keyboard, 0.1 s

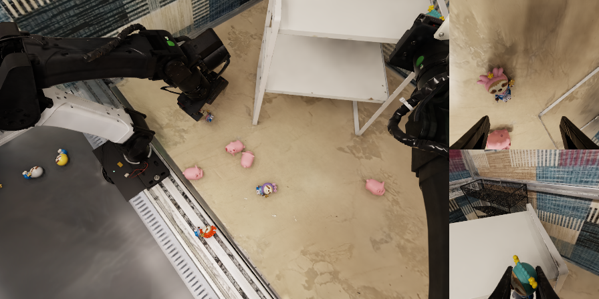R 318 321 366, 28 20 94, 95 10 -30, 26. L -32 626 426, 30 93 20, 62 -35 70, 73. Camera 700, 0 91 42, 100 0 0

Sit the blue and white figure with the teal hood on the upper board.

R> x4
